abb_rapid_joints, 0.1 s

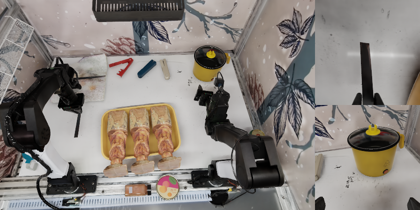R joints 2 74 20 39 11 6, 373 -315 152, 96 -12 -25, -15 -99 -8, 91. L joints 1 103 80 -71 4 -2, 311 300 95, -8 -5 -100, 6 -100 5, 12. Camera -129 -45 883, 50 -3 -86, -4 -100 1
T_ROB_R: MoveAbsJ [2.3,73.9,19.8,39.3,10.5,6.3], vmax, fine, tool0;
T_ROB_R: g_MoveTo 91.2;
T_ROB_L: MoveAbsJ [1.4,103.2,79.5,-70.6,3.8,-1.7], vmax, fine, tool0;
T_ROB_L: g_MoveTo 11.7;

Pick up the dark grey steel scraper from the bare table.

T_ROB_R: MoveAbsJ [5.7,67.9,30.0,13.0,6.5,16.5], vmax, fine, tool0;
T_ROB_L: MoveAbsJ [0.9,105.1,88.5,-80.3,7.3,-14.5], vmax, fine, tool0;
T_ROB_L: g_MoveTo 0.0;
